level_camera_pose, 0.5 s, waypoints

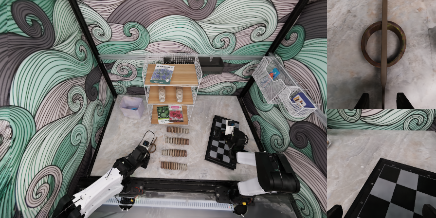R 388 803 456, -1 36 93, 100 0 1, 92. L -133 858 286, 23 82 52, 91 0 -41, 31. Camera 897, -2 79 62, 100 2 0
R597701364499536593600500501092 L467715322523582552591500459031

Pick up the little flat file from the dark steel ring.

L467720322524582552591500458030
